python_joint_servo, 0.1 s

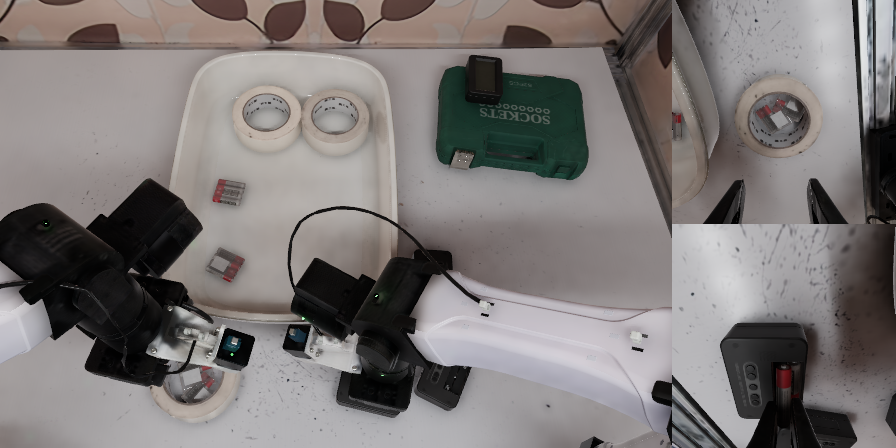R joints 57 96 58 -55 2 -17, 148 -85 47, 0 -5 -100, 96 -27 1, 8. L joints -37 76 57 -69 5 68, 166 162 124, -2 -10 -100, -97 26 0, 46. Camera 0 2 729, 47 -5 -88, -4 -100 4
right.servo_j([1.002, 1.675, 1.014, -0.964, 0.030, -0.298])
right.gripper.move(0.008)
left.servo_j([-0.644, 1.326, 1.003, -1.208, 0.087, 1.191])
left.gripper.move(0.046)

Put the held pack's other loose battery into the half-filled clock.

right.servo_j([1.000, 1.677, 0.987, -0.919, 0.008, -0.293])
right.gripper.move(0.000)
left.gripper.move(0.045)
